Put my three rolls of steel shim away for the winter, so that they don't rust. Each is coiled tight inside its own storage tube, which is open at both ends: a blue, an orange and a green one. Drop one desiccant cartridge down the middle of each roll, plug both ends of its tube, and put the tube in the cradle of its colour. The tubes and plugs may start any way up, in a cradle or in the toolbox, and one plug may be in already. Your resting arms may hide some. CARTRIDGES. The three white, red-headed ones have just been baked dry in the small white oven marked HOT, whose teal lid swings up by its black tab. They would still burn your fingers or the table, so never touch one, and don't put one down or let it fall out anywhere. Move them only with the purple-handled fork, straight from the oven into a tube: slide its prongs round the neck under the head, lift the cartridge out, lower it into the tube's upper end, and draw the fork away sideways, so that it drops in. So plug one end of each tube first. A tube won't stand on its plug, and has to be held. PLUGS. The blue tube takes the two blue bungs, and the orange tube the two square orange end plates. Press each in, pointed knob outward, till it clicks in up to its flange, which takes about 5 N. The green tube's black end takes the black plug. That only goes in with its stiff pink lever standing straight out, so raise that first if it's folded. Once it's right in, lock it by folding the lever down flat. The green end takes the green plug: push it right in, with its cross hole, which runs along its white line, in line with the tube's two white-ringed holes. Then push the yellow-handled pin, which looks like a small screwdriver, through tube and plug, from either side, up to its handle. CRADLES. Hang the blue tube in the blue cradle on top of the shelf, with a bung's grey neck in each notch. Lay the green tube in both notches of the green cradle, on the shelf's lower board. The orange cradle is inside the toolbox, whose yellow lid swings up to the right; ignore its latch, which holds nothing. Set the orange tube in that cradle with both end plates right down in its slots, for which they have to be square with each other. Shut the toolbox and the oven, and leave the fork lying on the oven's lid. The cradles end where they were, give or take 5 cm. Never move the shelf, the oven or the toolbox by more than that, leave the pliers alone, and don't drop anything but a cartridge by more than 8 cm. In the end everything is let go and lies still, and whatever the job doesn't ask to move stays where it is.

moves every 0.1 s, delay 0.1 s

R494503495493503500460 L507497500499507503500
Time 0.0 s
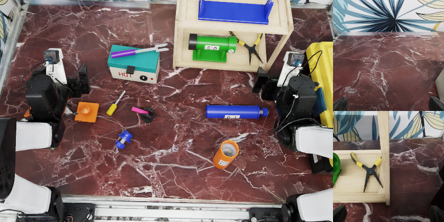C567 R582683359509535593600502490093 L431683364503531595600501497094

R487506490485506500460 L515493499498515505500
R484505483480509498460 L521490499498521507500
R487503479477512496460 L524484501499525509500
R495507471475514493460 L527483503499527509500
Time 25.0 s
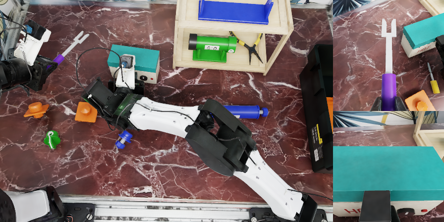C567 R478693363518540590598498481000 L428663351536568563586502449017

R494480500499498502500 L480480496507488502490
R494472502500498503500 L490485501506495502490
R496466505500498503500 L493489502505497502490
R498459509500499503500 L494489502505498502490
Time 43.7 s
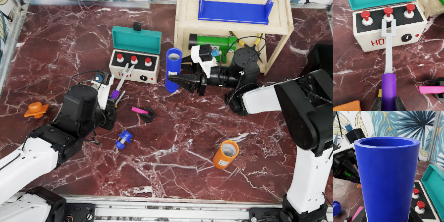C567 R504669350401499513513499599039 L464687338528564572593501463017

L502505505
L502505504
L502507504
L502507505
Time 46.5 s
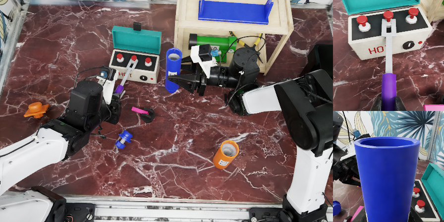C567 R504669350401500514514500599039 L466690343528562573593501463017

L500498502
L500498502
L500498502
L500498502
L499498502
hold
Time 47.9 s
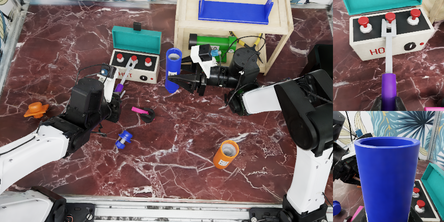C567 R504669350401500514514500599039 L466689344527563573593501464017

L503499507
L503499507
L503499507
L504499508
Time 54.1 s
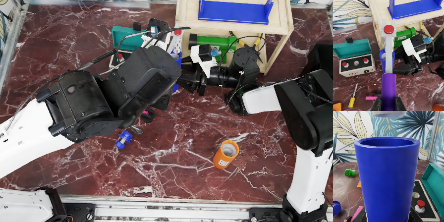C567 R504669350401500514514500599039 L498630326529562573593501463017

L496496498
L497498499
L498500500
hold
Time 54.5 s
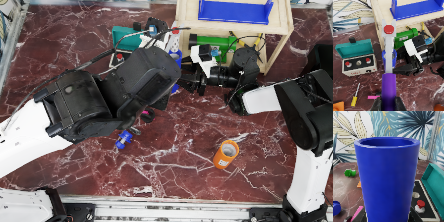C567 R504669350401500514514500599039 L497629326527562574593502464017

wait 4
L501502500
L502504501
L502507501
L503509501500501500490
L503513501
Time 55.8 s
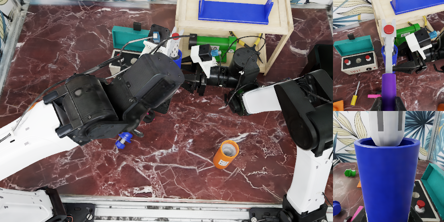C567 R504669350401500514514500599039 L498634326525563573593504464017

L500509500502501497490
L499509500502501497490
L499511500502500497490
L500511501502500497490
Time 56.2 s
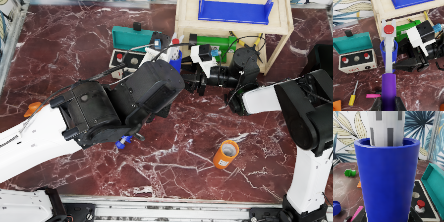C567 R504669350401500514514500599039 L498639326525563573593504464017

L500513501502500497490
L499507501502500497490
L499506500502500497490
L499504501502500497490
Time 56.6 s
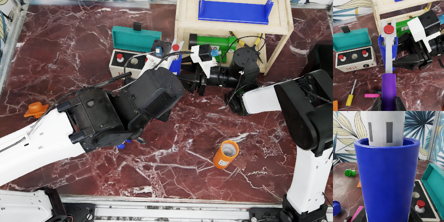C567 R504669350401500514514500599039 L498644326525564573593504464017

L498506500
L498507500
L498507500
L498507500
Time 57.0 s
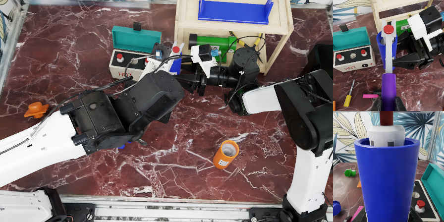C567 R504669350401500514514500599039 L498646326526563573593504464017

L498505500
L497502500
L497499500
L497498500
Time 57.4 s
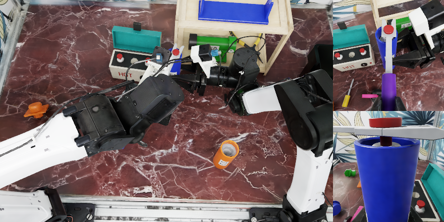C567 R504669350401500514514500599039 L499648326526563573593504464017

L497498500
L497499500
L497499500
hold
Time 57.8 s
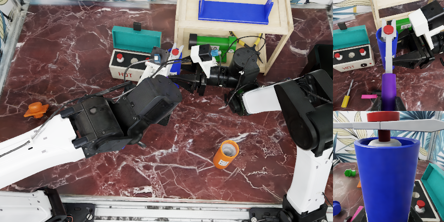C567 R504669350401500514514500599039 L498648326527562573593502464017

hold
hold
hold
hold
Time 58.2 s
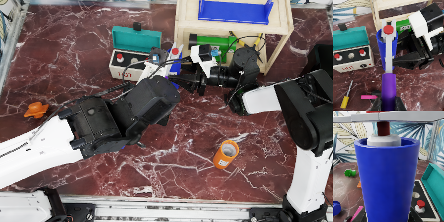C567 R504669350401500514514500599039 L498648326527562574593502464017

L498501493
L495501486
L492501480
L491500476
L489502476
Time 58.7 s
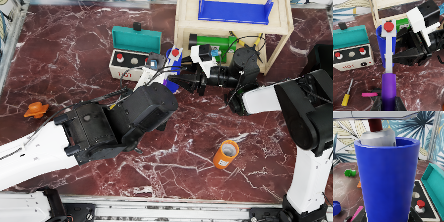C567 R504669350401500514514500599039 L497647322528561574593502463017

L489503476
L488505476498498502490
L487505477498498502490
R499486505500503501490 L489515480498496503490
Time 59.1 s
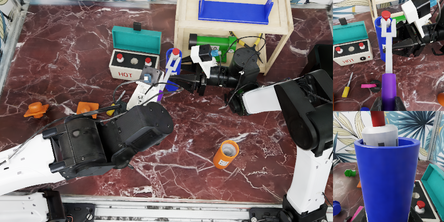C567 R504669350401499513513499599039 L495646315530560574592501462017

R497472509501506502490 L492525483498495503490
R496461512502508502490 L496531486498494503490
R495454514503510503490 L501537493498493502490
R496457516502511503490 L506540499498491501490
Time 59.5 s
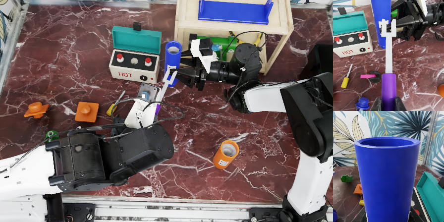C567 R503661352402497518518496598039 L494653309528561574593502463017

R496463517499511502490 L511545504499491501490
R498478515497508501490 L510532503499493500490
R499491511496506500490 L511530503500493498490
R500501507496504500490 L513530503501493497490
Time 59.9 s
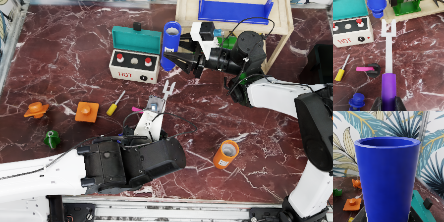C567 R502648355403493525525493596039 L495665310521564574595504470017

R500504505496503499490 L514540503501492498490
R500503503497502500490 L510533502500494500490
R500502502 L510531502501494498490
L511531503502493497490
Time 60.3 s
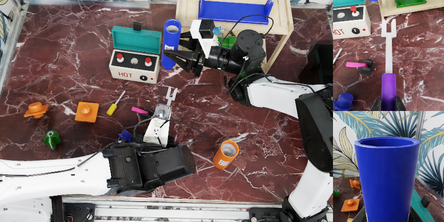C567 R502649356404494527528495596039 L499676310517564575597504475017

L512541503502493499490
L509534502501494500490
L508532502501494499490
L509529503502494498490
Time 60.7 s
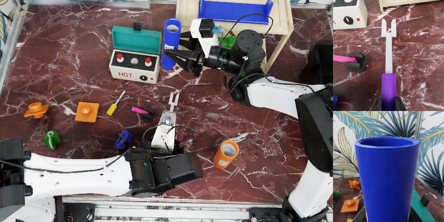C567 R502649357404494528528496596039 L502687311514563576598503480017

L509534502502494499490
L505535500501496501490
L502528500501497500490
L500519500
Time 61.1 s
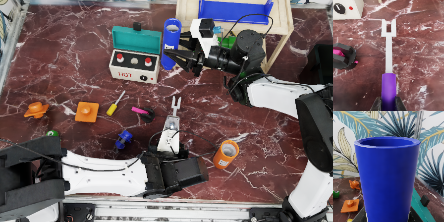C567 R502649357404494528528496596039 L505696312512562577599502484017

L499516500
L498516500
L497518499500498503490
L496515499500498504490
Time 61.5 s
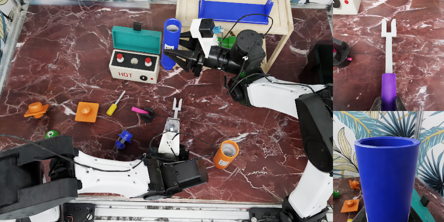C567 R502649357404494528528496596039 L506699312513561578599499484017

L495515499500498504490
L495514499500498503490
L495516499500498503490
L493517499500498504490
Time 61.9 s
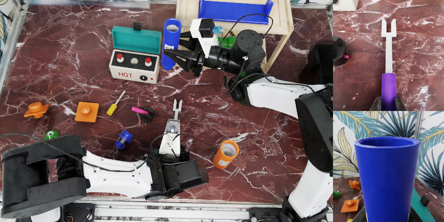C567 R502649357404494528528496596039 L507702312513561578599499485017

L493515499500499504490
L493511499500499504490
L494509499500499504490
L494508499500499504490
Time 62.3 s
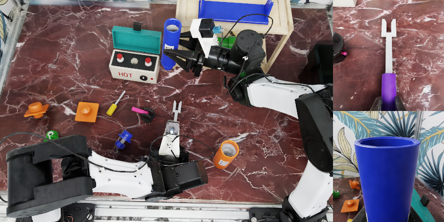C567 R502649357404494528528496596039 L506704312513561578599498485017

L493509499500499504490
L493509499500499505490
L493508499500499505490
L495505499500499503490
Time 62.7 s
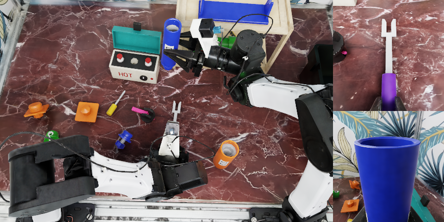C567 R502649357404494528528496596039 L506705312512561578599500485017

L497502499
L498502499
L498501499
L499502499
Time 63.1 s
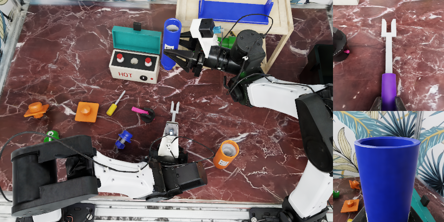C567 R502649357404494528528496596039 L505705312510561579599501487017

L499502499
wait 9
L500501499499500501518
L500501499499500501518
L501501499499500500515
L504497500
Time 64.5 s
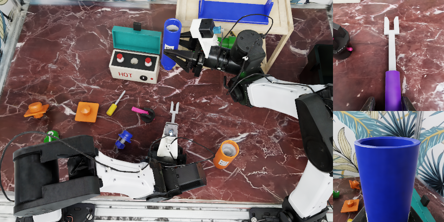C567 R502649357404494528528496596039 L504707312508562578599504487033

L505495501500500497500
L505495501500500497500
L505493497500500497500
L505491493500501497500
L504485487
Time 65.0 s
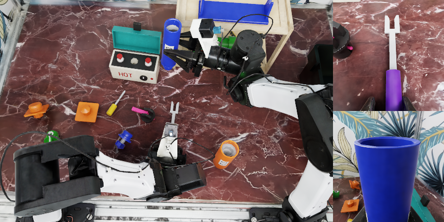C567 R502649357404494528528496596039 L504707311508562578599504486033

L502480483
R508506493507501496490 L499473481
R517513485513501493490 L497469480500498498500
R521516481518501491490 L485465490497498501500
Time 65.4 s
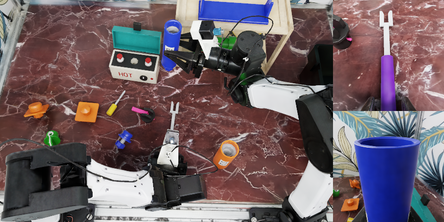C567 R503650355404495528528494596039 L504703305511563577599503483033

R521514482521501490490 L474462500493499504500
R517510490518501492490 L473469506493500505500
R514510490518500492490 L469473507489503505500
R513513489518500492490 L465478506486507507500
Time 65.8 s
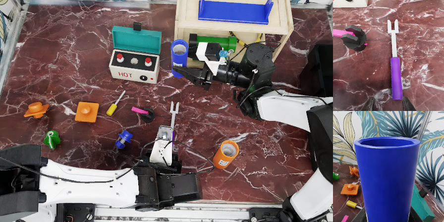C567 R508653348404498528527475593039 L499692303511568573599502483033

R512515490514500492490 L468483504487508507500
R513516489516500492490 L464487500486512505500
R513515488519499492490 L461494497484516505500
R513517486521499491490 L459499496484519503500
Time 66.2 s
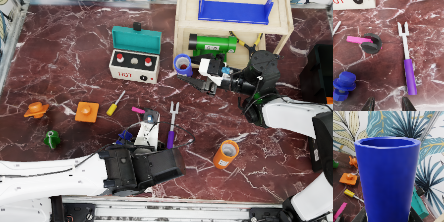C567 R511657343404501527524458588039 L490685306514576563598501478033

R512516485523498491490 L465499495485523500500
R509513485525498491490 L472505494488527498500
R507512486525497492490 L476510494490529497500
R503511487525497493490 L478514495492530495500
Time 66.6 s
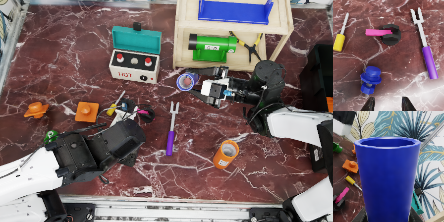C567 R513661338404504526518439577039 L476684308523584549593495465033

R499511489524497495490 L483514496495530493500
R499508493519498496490 L493509496497526493500
R498505496512499498490 L499505496499523492500
R498505499506499498490 L501502498500519492500
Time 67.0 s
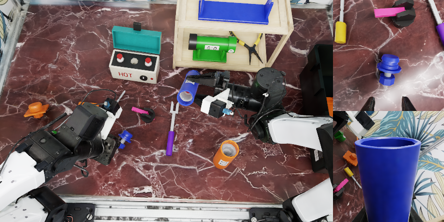C567 R514663334403504525513423562039 L467690307533588535586488450033

R499505500 L497504499500514492500
R500506502 L497502500501511493500
R500506502 L499501500501510493500
R500506502 L499500500501509494500
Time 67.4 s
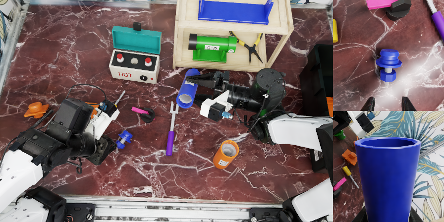C567 R514662334403504525512419558039 L464692307540587528580482442033

R500506502 L498502500501508495500
R500506501 L497503499500507495500
R500505501 L497504498500506495500
R500504501 L499502498500505496500
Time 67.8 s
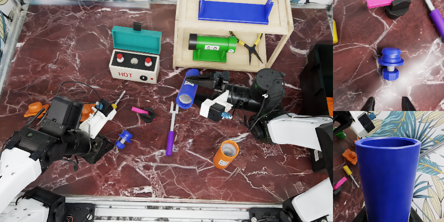C567 R513663334403504525511419558039 L462693307544586526576479439033

R500502501 L502500498501505497500
L503499499501504497500
L502499500501503497500
L502499500501502498500
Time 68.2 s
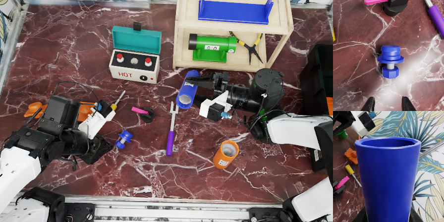C567 R513664334403505525511420560039 L462693307546585524574477437033

L502499501501502498500
L502499501
hold
hold
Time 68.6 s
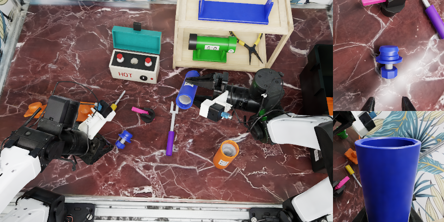C567 R513664334403505524511420560039 L462693307548585523573476436033

hold
hold
hold
hold
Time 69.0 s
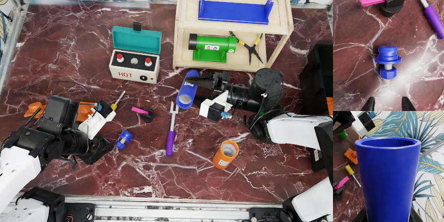C567 R513664334403505524511420559039 L462693307548584523573476436033

hold
hold
hold
hold
L504505500504498503514
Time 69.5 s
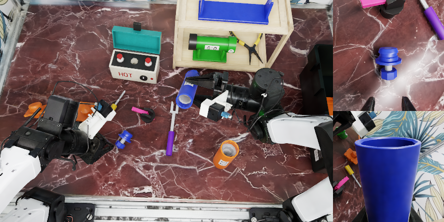C567 R513664334403505524511420559039 L462693307548584523573476435033

L508510501507497507514
L510513503510495510508
L509511510512493511500
L507510516514489511500
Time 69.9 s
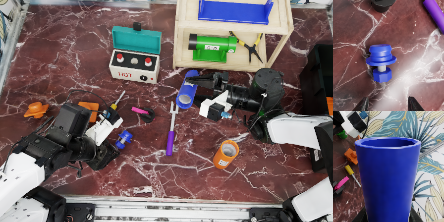C567 R513664334403505524511420559039 L466697304544586526572484433047

L506509517515488510500
L502505516512489507500
L499503517509490504500
L499501518507492501500
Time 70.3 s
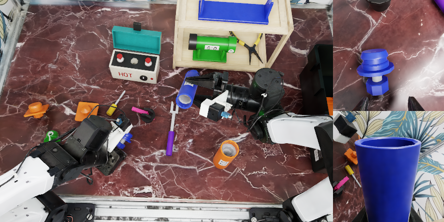C567 R513664334403505524511420559039 L468702305535587535575497434047

L501503515505494501500
L501505512504496500500
L501503511504496500500
L502502511504497500500
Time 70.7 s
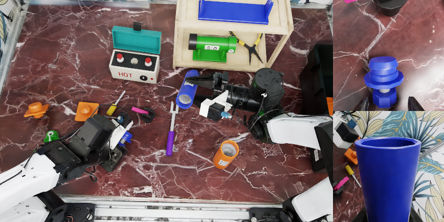C567 R513664334403505524511420560039 L469704308533586538578499437047

L502502511504497500500
L502502509503497500500
L501500507503497500500
L500498506503497500500
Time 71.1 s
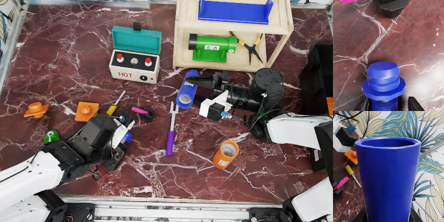C567 R513664334403505524511420560039 L470706309533586539578499437047

L499497505503497500500
L498498504502498500500
L498498504502498501500
L499498503
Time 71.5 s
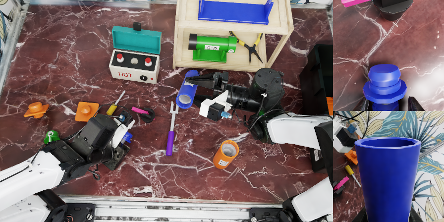C567 R513664334403505524511420560039 L470706310533586540578500438047

L499498503502498500460
L500498502501499500460
L500499501501500500473
L501499501500500500476
